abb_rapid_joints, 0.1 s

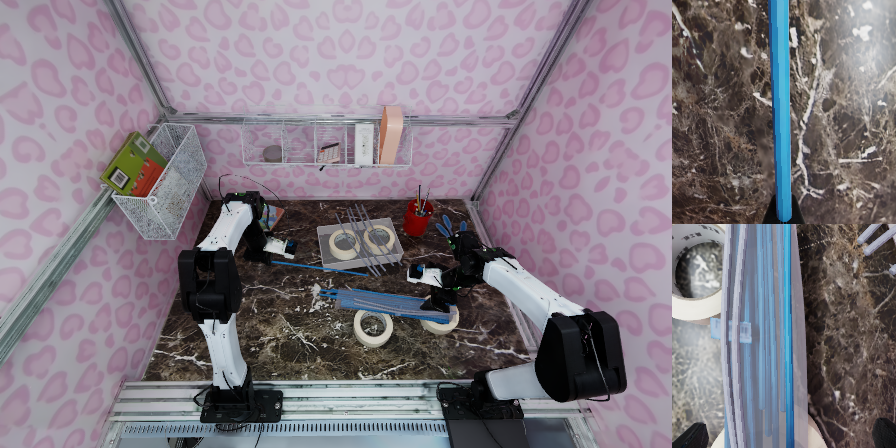R joints 7 83 56 -53 -28 -71, 265 -195 113, 10 48 -87, 98 -18 1, 89. L joints 0 116 102 -80 9 98, 367 275 121, -10 -15 -98, -99 14 7, 1. Camera -104 70 871, 64 -1 -77, -1 -100 0
T_ROB_R: MoveAbsJ [6.7,82.8,55.9,-52.6,-27.7,-70.8], vmax, fine, tool0;
T_ROB_R: g_MoveTo 89.4;
T_ROB_L: MoveAbsJ [-0.2,116.4,101.9,-80.5,8.6,97.7], vmax, fine, tool0;
T_ROB_L: g_MoveTo 1.4;

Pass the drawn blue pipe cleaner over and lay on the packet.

T_ROB_R: MoveAbsJ [5.7,88.9,61.7,-54.1,-28.6,-72.8], vmax, fine, tool0;
T_ROB_R: g_MoveTo 89.6;
T_ROB_L: MoveAbsJ [-6.1,113.4,97.7,-75.7,9.3,90.6], vmax, fine, tool0;
T_ROB_L: g_MoveTo 0.0;
